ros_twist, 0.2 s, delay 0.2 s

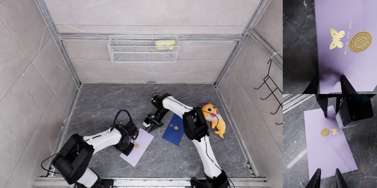R 300 15 51, -53 55 -65, 74 68 -3, 25. L 184 151 14, -2 -6 -100, -52 -85 6, 35. Camera -112 65 905, 64 0 -77, 0 -100 1

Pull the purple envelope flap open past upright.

right_twist: {linear: {x: 0.000, y: -0.003, z: -0.050}, angular: {x: 0.00, y: 0.00, z: 0.00}}
right_gripper: {position: 0.025}
left_twist: {linear: {x: 0.016, y: 0.004, z: 0.008}, angular: {x: 0.05, y: -0.15, z: 0.03}}
left_gripper: {position: 0.031}
